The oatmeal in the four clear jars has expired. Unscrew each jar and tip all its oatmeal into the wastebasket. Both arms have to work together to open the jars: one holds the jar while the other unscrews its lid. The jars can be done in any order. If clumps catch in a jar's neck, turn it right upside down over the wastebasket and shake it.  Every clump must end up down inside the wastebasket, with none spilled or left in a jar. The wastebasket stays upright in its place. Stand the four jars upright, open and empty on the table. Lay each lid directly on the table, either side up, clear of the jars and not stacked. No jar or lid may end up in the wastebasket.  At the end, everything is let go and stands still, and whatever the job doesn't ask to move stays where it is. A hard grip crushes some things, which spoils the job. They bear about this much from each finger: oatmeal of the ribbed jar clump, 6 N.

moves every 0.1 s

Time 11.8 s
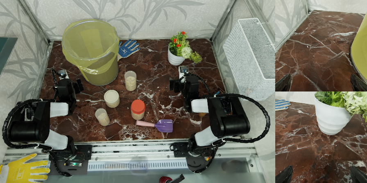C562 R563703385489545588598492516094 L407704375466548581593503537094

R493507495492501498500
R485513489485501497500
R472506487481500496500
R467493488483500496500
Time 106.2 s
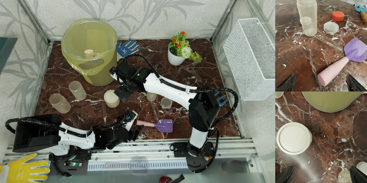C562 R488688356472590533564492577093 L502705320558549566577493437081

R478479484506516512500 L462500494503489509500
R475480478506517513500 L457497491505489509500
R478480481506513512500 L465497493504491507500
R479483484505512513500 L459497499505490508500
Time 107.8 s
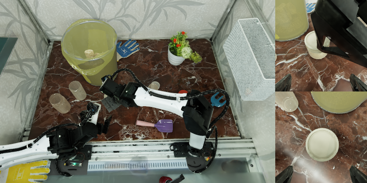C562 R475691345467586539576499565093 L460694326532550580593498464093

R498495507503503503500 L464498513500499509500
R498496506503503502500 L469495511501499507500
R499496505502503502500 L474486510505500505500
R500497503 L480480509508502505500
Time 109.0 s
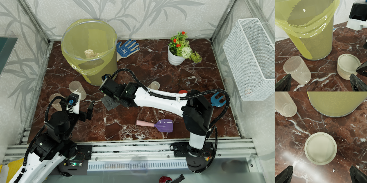C562 R475690346467584543578500562093 L442673338523526594596512473093

L516443501521511500500
L527448497519516500500
L527457496516515500500
L533465493512518499500
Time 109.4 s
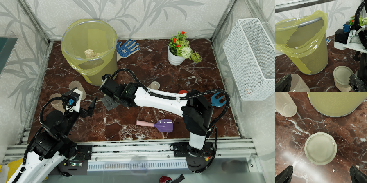C562 R475690346467584543578500562093 L448664339534514593592516464093

L538472489509520499500
L535476489507518499500
L534478489505517499500
L530478490504515499500
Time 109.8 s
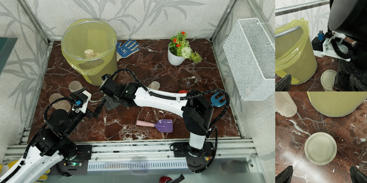C562 R475690346467584543578500562093 L458663337549513586584518449093

L528478490503514499500
L525479490502512498500
L520480492502510498500
L516481493502508498500
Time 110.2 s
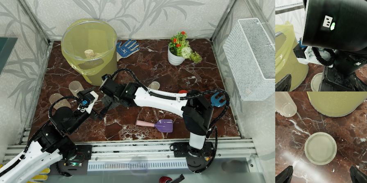C562 R475690346467584543578499562093 L467662335560517578576518438093

L511481495503506497500
L510481495503505497500
L509481496503505497500
L510482496502505497500
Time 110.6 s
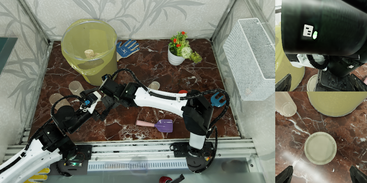C562 R475690346467584542578499562093 L470662334564518575573518434093

L508482496502504497500
L508482496502504497500
L508481496502504497500
L506481497502503496500
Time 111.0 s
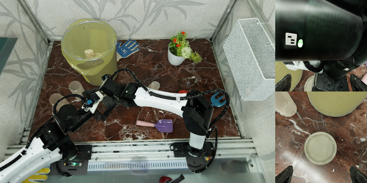C562 R475690346467584542578499562093 L472662334566520573571518431093

L504482497503503496500
L502482497503502496500
L501482498503502496500
L501482498503501496500
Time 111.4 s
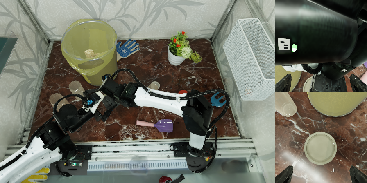C562 R475690346467584542578499562093 L473662333567519572570517430093

L501482498503501496500
L501484499503501497500
L500489499502500497500
L500495499
